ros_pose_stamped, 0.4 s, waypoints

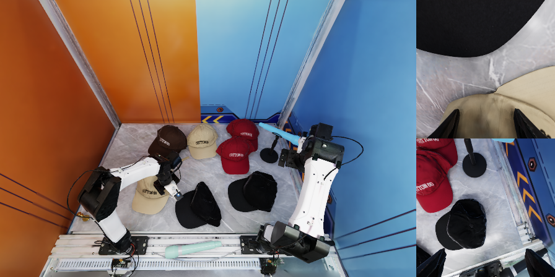R 228 -410 298, 38 -14 -91, -34 -94 0, 90. L 248 139 43, -1 1 -100, -67 74 1, 65. Camera -134 -64 891, 65 0 -76, 0 -100 0
right_pose: {position: {x: 0.2285, y: -0.4095, z: 0.2984}, orientation: {x: 0.963, y: -0.171, z: 0.206, w: 0.036}}
right_gripper: {position: 0.0904}
left_pose: {position: {x: 0.2484, y: 0.1386, z: 0.0431}, orientation: {x: 0.362, y: -0.932, z: -0.006, w: 0.002}}
left_gripper: {position: 0.0654}

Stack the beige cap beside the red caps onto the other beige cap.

right_pose: {position: {x: 0.2283, y: -0.4096, z: 0.2984}, orientation: {x: 0.963, y: -0.170, z: 0.206, w: 0.036}}
left_pose: {position: {x: 0.2521, y: 0.1384, z: 0.0468}, orientation: {x: 0.398, y: -0.917, z: -0.009, w: 0.002}}
left_gripper: {position: 0.0655}
